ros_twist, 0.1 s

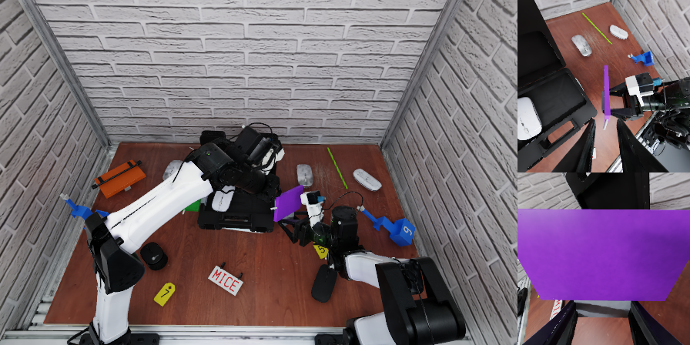R 321 -142 124, 58 76 -29, 64 -64 -42, 60. L 329 -88 259, 29 -52 -80, -58 -76 28, 32. Camera -119 -43 881, 63 -1 -77, 0 -100 2

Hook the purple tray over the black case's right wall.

right_twist: {linear: {x: 0.000, y: 0.000, z: 0.000}, angular: {x: 0.00, y: 0.00, z: 0.00}}
right_gripper: {position: 0.049}
left_twist: {linear: {x: 0.025, y: -0.061, z: -0.076}, angular: {x: 0.00, y: 0.00, z: 0.00}}
left_gripper: {position: 0.031}
